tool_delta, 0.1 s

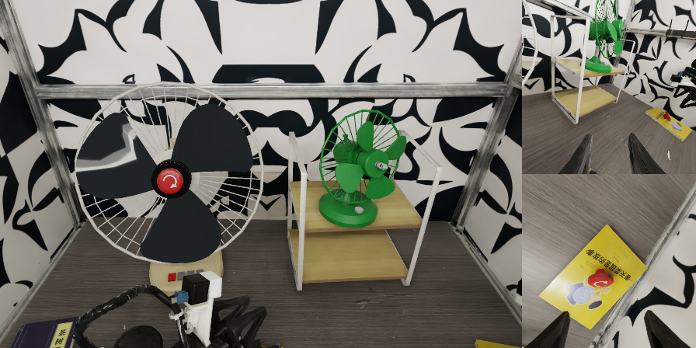R 485 534 318, 1 94 33, 83 -19 53, 74. L -16 466 353, 73 -5 69, 66 -23 -71, 35. Camera 671, 0 52 85, 100 0 0

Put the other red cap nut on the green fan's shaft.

R485484517509495497501 L500500500500500500501
